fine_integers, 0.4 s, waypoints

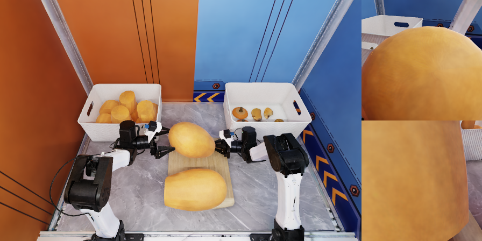R 413 -88 49, 15 98 -14, 99 -16 -2, 14. L 358 106 179, 17 -98 -8, -98 -17 2, 93. Camera -129 57 873, 65 1 -76, 0 -100 -1
41292,-8850,4906,-14434,-12142,-12347,1426,35798,10581,17896,14079,-11637,12764,9320

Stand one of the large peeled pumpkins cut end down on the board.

40511,-7834,7442,-13682,-13016,-12725,1373,37165,9062,16599,15780,-10508,11720,9318
